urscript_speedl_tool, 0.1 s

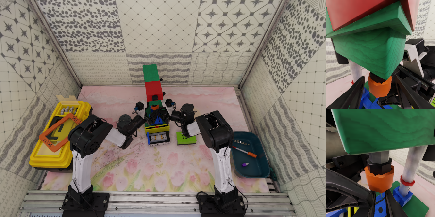R -41 749 554, -93 1 36, 36 0 93, 20. L -52 712 550, 68 -15 71, 72 0 -69, 64. Camera 883, 0 80 60, 100 0 0

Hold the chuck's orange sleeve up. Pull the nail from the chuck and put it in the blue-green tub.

speedl(in_tool([-0.003, -0.003, -0.003, 0.00, 0.00, 0.00]), a=5) # right
rq_move(255) # right
speedl(in_tool([0.000, -0.008, -0.003, 0.05, -0.03, 0.00]), a=5) # left
rq_move(195) # left
